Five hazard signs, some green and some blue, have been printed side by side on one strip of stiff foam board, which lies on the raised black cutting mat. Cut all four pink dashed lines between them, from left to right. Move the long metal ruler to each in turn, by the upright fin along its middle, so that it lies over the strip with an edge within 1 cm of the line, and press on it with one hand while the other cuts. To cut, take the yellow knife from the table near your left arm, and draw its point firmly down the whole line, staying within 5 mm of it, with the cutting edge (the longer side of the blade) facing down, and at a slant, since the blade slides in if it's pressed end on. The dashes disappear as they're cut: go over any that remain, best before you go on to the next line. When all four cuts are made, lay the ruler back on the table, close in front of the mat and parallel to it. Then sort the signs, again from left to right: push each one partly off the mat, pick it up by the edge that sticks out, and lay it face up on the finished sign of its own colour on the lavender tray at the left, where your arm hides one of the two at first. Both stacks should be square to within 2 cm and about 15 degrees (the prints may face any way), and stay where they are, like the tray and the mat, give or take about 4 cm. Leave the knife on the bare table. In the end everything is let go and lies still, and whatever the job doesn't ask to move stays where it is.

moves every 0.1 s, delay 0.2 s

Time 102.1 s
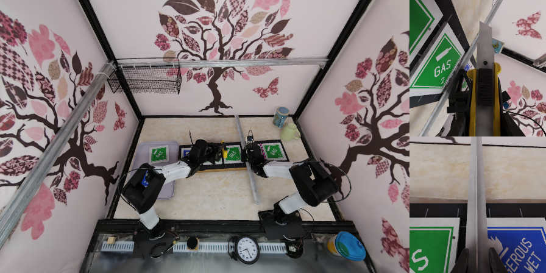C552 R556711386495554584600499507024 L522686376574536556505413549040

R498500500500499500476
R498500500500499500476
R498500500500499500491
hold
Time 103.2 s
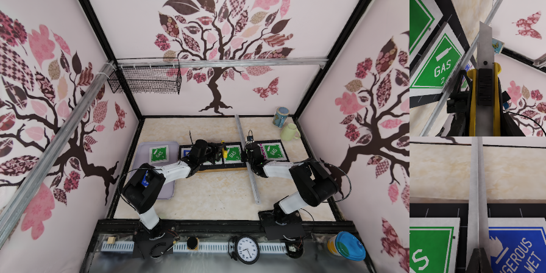C552 R556711385495555583600498507002 L522686376574536556505413549040

R497450505503500502498
R514455514503500502498 L510500500
R531463522 L519500499
R548477522502501501498 L534499500
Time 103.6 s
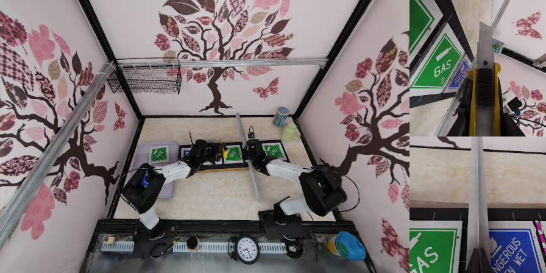C552 R556701385494556583600498508002 L522686376574536556505413549040

R554484517503500500498 L546498502
R550486512504497501498 L551497503
R548487510505495501498 L548499504
R538494509506494501498 L546502505499498501490
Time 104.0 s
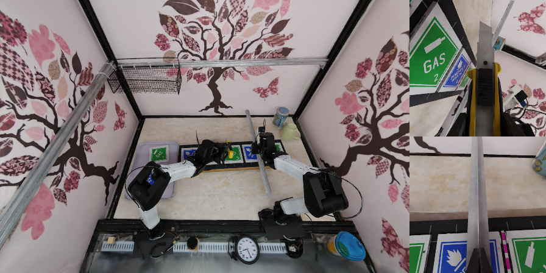C552 R577700391500559581600498501002 L536684375576534555504412548040

R527500508507494501498 L545505506498497502490
R510506509507493501498 L539506505498497502490
R501510509507494501498 L532507503498497503490
R497505510508495501498 L518507502498498503490
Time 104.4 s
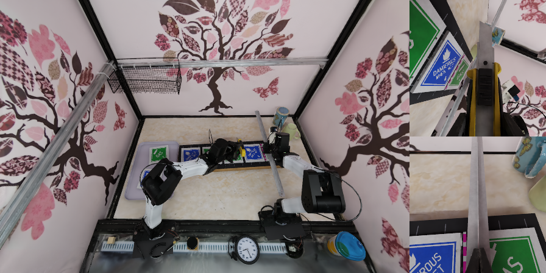C552 R587705391500560580600498502002 L549684377577533555504412548040

R499498511509497500498 L509507502498498503490
R501491512510498500498 L503507502498498503490
R502490510509499500498 L504506501498498502490
R502490509507499501498 L504505502
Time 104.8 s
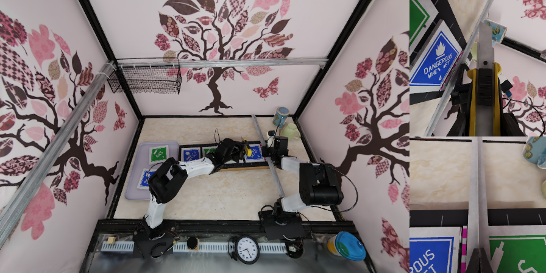C552 R586711391497559581600498505002 L552684377576534556504413548040

R502489508506500501498 L504504502
R502489507505500501498 L504504501
R502489506505500501498 L503503499
R502489506505500501498 L502502498
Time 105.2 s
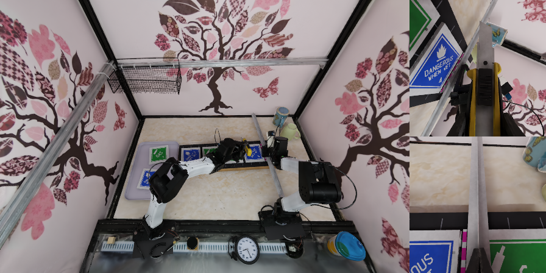C552 R586711392496558582600498506002 L553685378574535557504413549040

R502489506505500501498
R502489506505500501498
R502491505504500500498
R501492504503499500498
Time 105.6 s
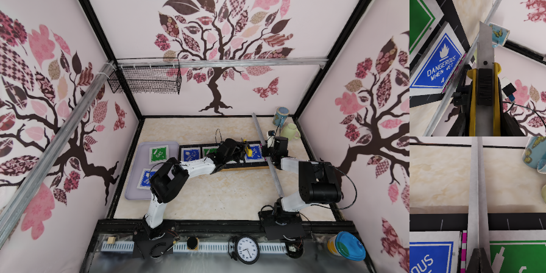C552 R586710393496556583600499506002 L553686377574536556505413550040

R500494503
R500495502
R499496502
R500496502
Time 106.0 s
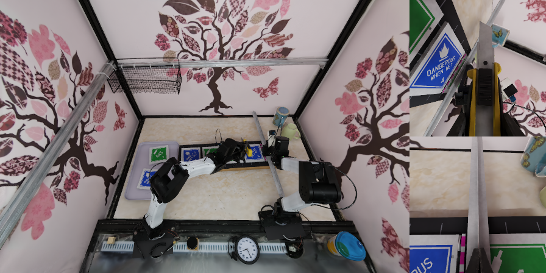C552 R587709393495555583600499506002 L553686377574536556505413550040

R500496501
R500496501
R500496501
R500497501
R500497501
hold
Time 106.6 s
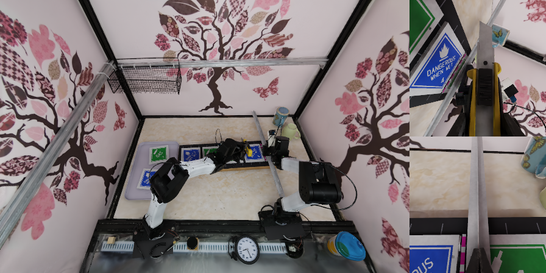C552 R586709393495555584600499506002 L553686377574536556505413550040

hold
hold
hold
hold
hold
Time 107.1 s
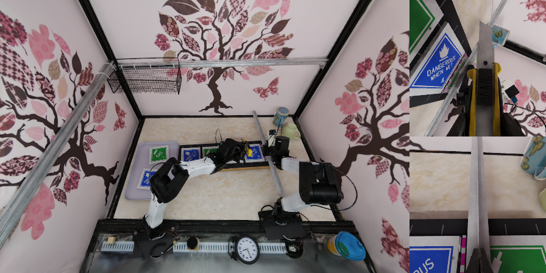C552 R586708393495554584600499506002 L553686377574536556505413550040

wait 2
R500505498
R500508497
R500510496
R500512495
R500514494498501500514
R500515493497501500514
R500516493497501500512
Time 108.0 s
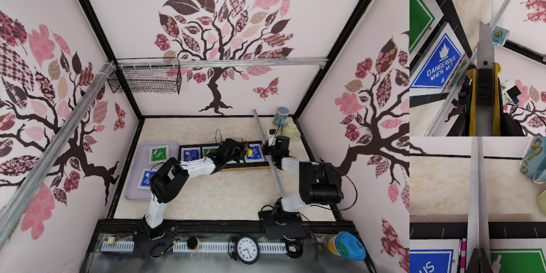C552 R587707394495552585600499506004 L553686377574536556505413550040

R500520490495501500500
R500522489493501500500
R500525487492501500500
R500516488492501501512
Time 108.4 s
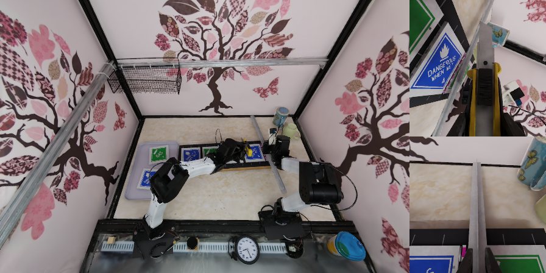C552 R587705396495548587600498506015 L553686377574536556505413550040

R501504490493501500512
R501486494495501500507
R501471497
R501465500
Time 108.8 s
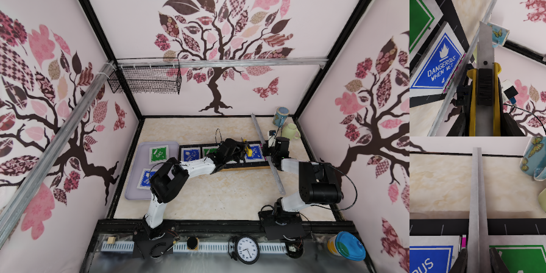C552 R587707392496554584600499506027 L553686377574536556504413550040

R501471500
R503488498497497500505
R506499498496493500505
R510502501497487499510 L511502500
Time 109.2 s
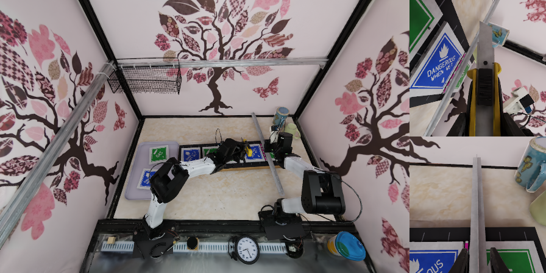C552 R587698393495552585600498507030 L553686377574536556504413550040

R511500505499481499508 L522504500
R509500508499476498512 L540507500
R505500508500473498508 L551512497
R503500507500472498512 L555517497498499503490
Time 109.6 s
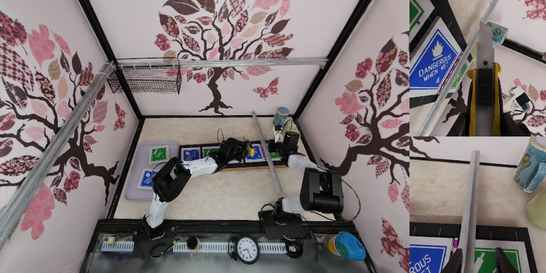C552 R594699395486554583598497518044 L563685378576533556503412548040

R502501506500471499509 L551521498497498504490
R497508502500478500505 L537523500497496505490
R492514498500484501500 L524524502497496505490
R488520495499490502500 L512524503497496505490
